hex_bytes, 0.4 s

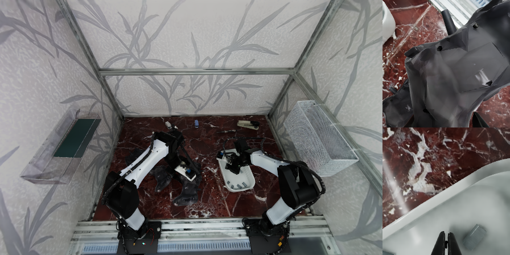R 218 882 391, -38 92 13, 37 2 93, 2. L -31 737 279, 42 84 -34, -66 2 -75, 54. Camera 912, 0 79 62, 100 0 0

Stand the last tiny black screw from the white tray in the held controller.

8C97C662681F87F804FFF800800800800800800DDD
